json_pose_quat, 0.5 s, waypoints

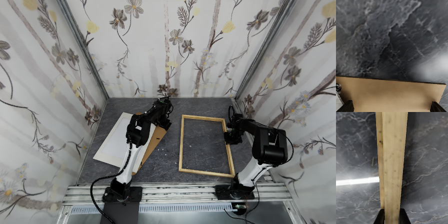R 291 -359 24, 1 0 -100, -13 -99 0, 13. L 430 99 16, 2 1 -100, -48 -88 -2, 83. Camera -137 74 880, 64 -2 -77, -2 -100 1
{"right": {"position": [0.291, -0.359, 0.024], "rotation": [0.000, 0.998, -0.065, 0.003], "gripper": 0.013}, "left": {"position": [0.430, 0.099, 0.016], "rotation": [0.007, -0.968, 0.249, -0.009], "gripper": 0.083}}

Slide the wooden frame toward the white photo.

{"right": {"position": [0.284, -0.358, 0.024], "rotation": [0.000, 0.999, -0.045, 0.006], "gripper": 0.000}, "left": {"position": [0.429, 0.099, 0.013], "rotation": [0.006, -0.968, 0.252, 0.001]}}
